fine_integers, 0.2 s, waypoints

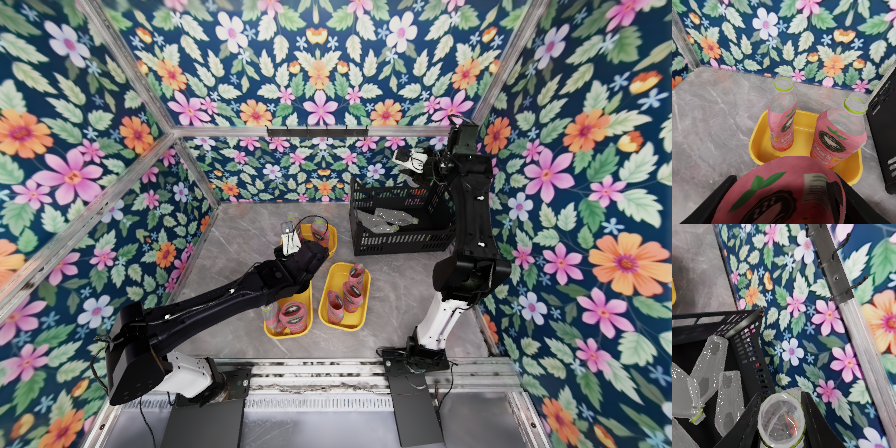R 490 -333 391, 76 44 -48, 64 -38 67, 27. L 332 44 238, 90 13 -42, 15 -99 2, 62. Camera -56 -50 803, 63 -7 -78, -11 -99 0
48986,-33341,39081,19731,16320,15011,2748,33211,4429,23802,-25832,-2069,-16534,6207

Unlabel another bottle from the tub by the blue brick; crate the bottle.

49274,-33841,38891,19696,16211,15022,5332,32809,5955,19322,-23356,-3080,-16579,5723
